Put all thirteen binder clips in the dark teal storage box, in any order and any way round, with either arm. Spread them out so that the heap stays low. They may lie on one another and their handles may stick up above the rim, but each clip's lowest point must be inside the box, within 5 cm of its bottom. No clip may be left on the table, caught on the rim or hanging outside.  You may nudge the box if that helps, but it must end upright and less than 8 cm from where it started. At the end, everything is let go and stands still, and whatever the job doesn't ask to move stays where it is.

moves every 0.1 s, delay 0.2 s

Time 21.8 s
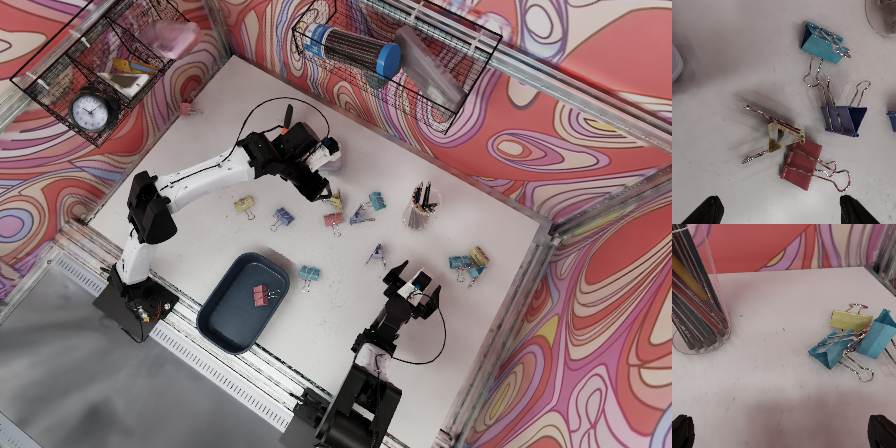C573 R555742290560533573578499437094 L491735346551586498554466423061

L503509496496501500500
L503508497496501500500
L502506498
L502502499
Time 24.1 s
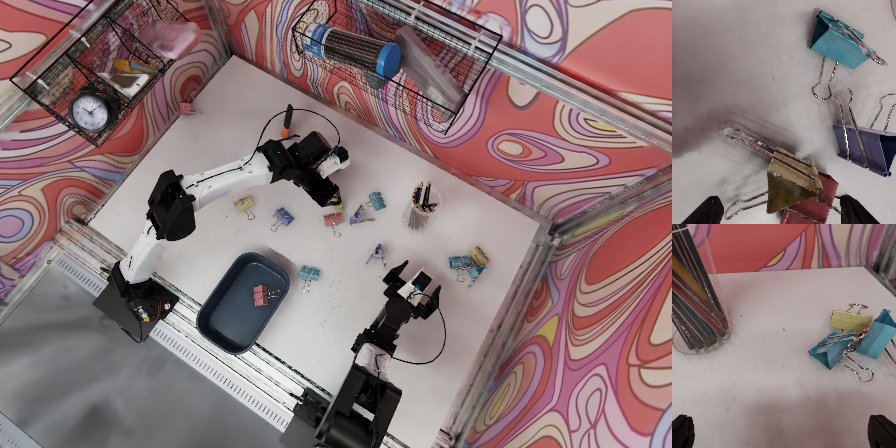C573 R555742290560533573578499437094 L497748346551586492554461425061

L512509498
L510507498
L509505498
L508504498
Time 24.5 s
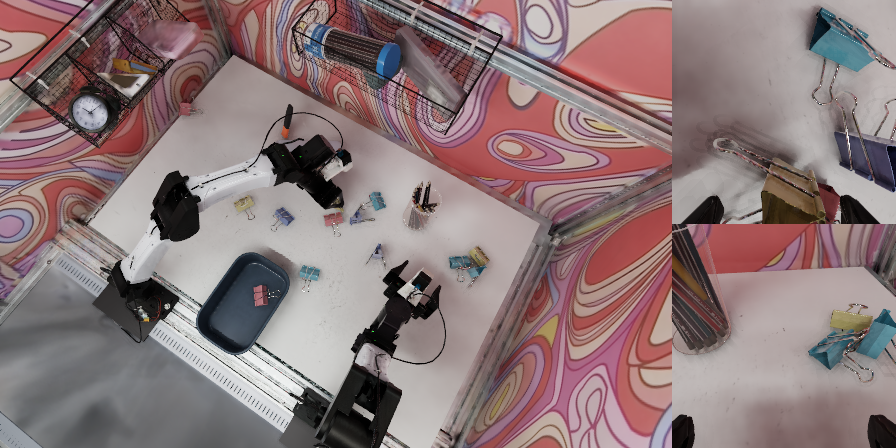C573 R555742290560533573578499437094 L499751345551586491553461425061

L507503498
L507503498
L506503498
L505503498
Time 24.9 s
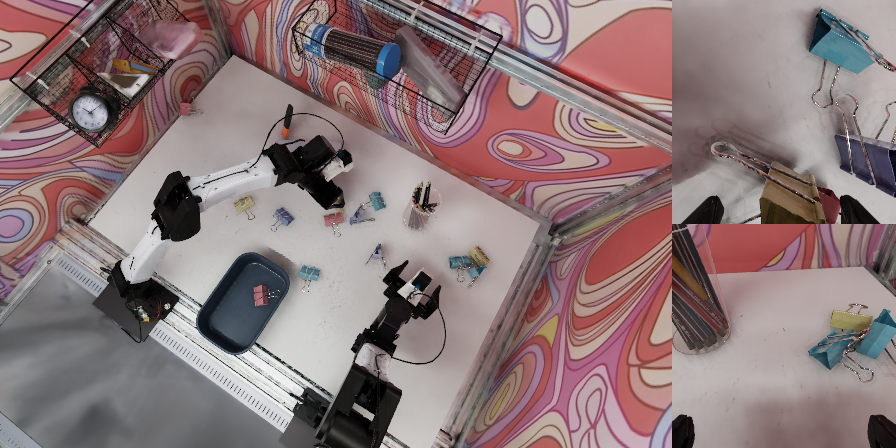C573 R555742290560533573578499437094 L500751345551585491553460425061

L503502500
L501501501
L500500502500499500460
L499500502500499500460
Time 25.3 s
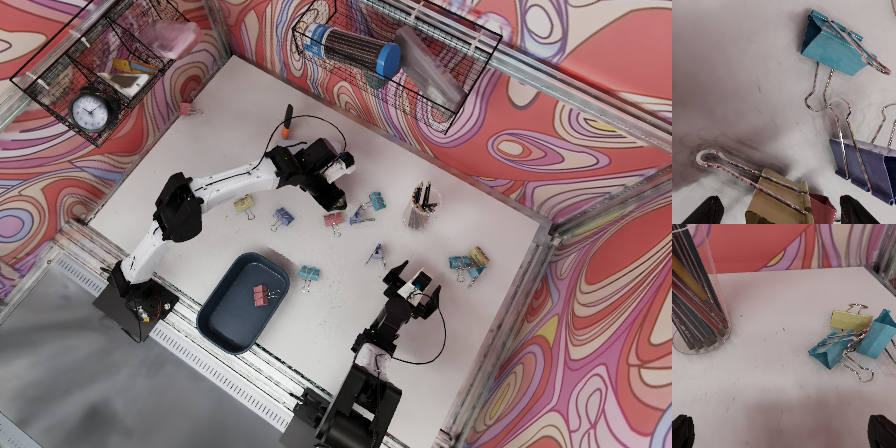C573 R555742290560533573578499437094 L501752345552585491552460424061

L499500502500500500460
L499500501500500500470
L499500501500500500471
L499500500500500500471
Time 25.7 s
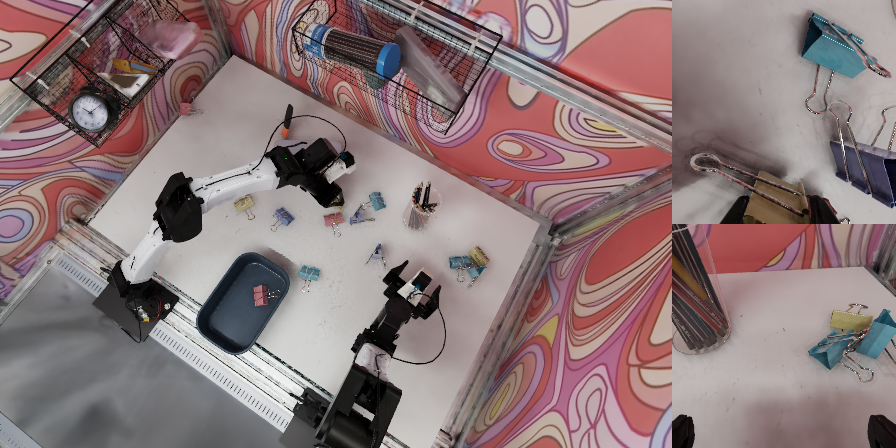C573 R555742290560533573578499437094 L501752345552585492552460425030

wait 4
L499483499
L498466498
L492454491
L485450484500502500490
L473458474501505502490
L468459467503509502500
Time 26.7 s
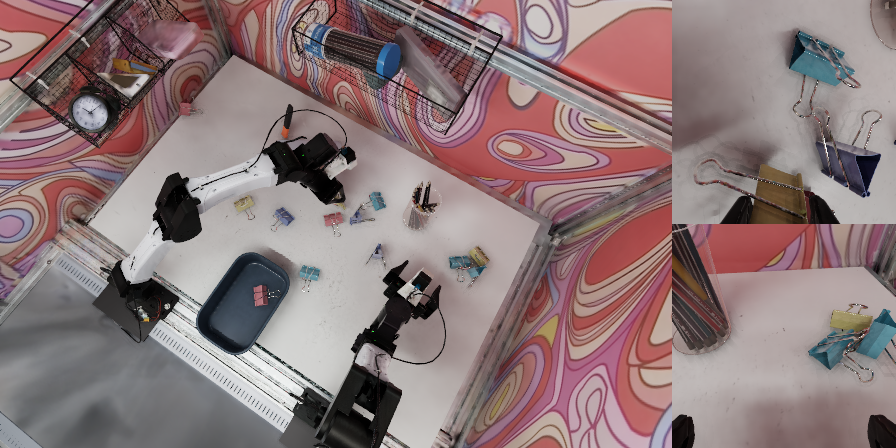C573 R555742290560533573578499437094 L502745345553584492552460424015

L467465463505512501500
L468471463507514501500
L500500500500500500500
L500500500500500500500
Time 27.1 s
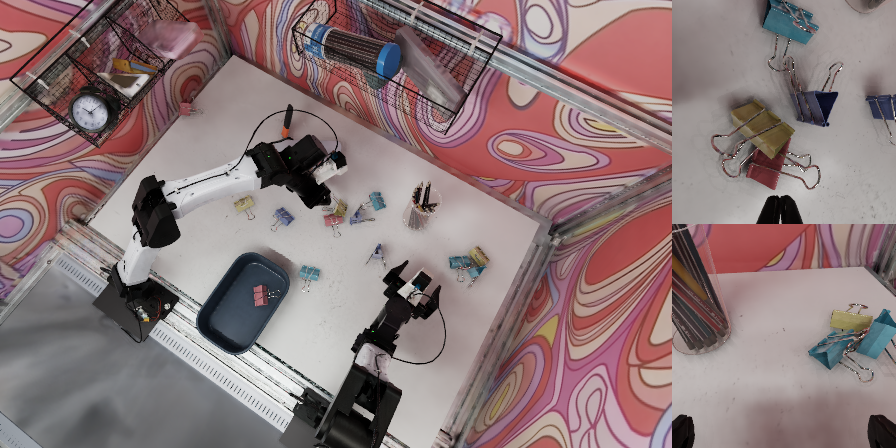C573 R555742290560533573578499437094 L492736334550586490547463420000

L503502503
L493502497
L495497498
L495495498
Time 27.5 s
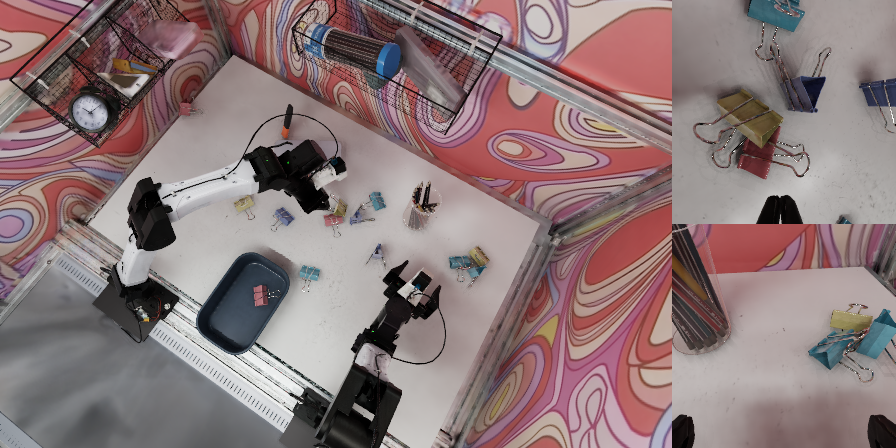C573 R555742290560533573578499437094 L493737334550586490546463419000

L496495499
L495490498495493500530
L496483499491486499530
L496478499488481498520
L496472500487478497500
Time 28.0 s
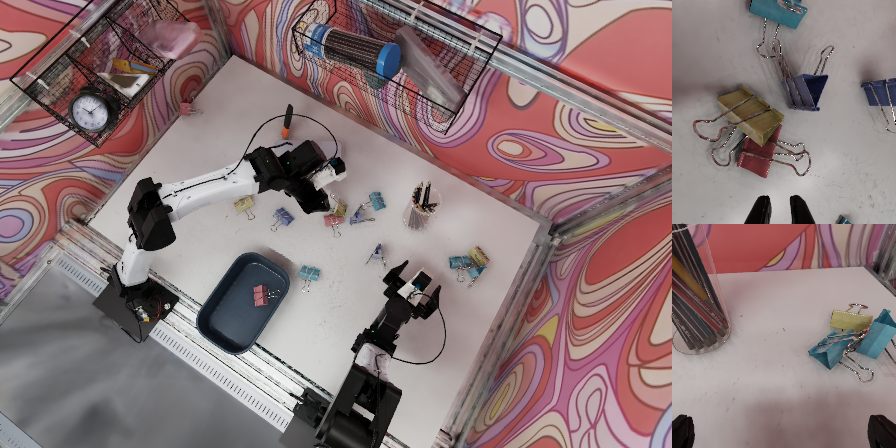C573 R555742290560533573578499437094 L493737334550586489548462421019

L495469500486476497500
L496468501485476496500
L493475503484475497500
L490482505484475497500
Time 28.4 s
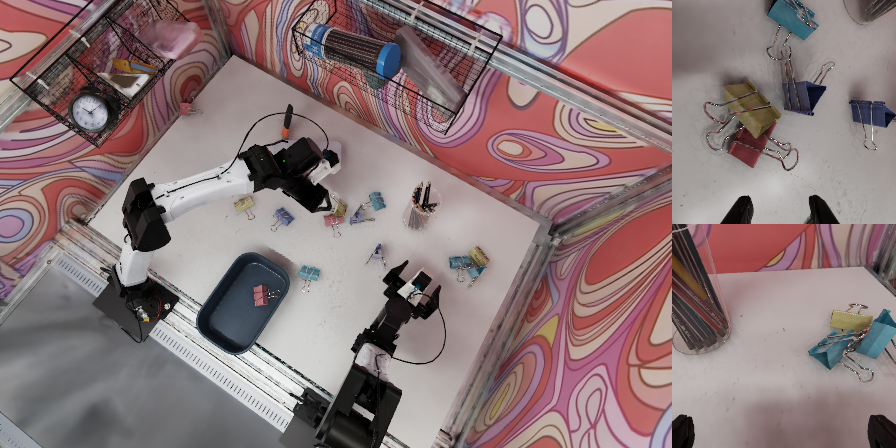C573 R555742290560533573578499437094 L493732334553585491563454437029

L489492507484475497500
L491498507485475496500
L494500508485475495500
L497499509486476494500
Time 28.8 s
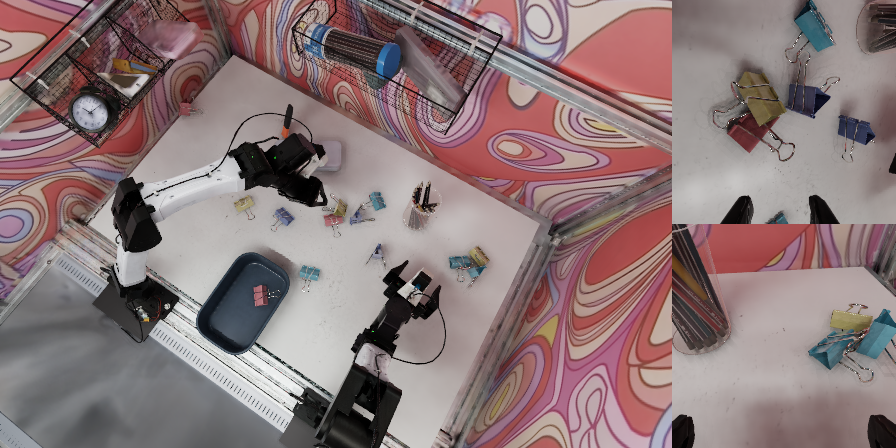C573 R555742290560533573578499437094 L489731336554584492576447462029

L500496512487476493500
L501495514487475492500
L502493514488477493500
L503491514489479493500
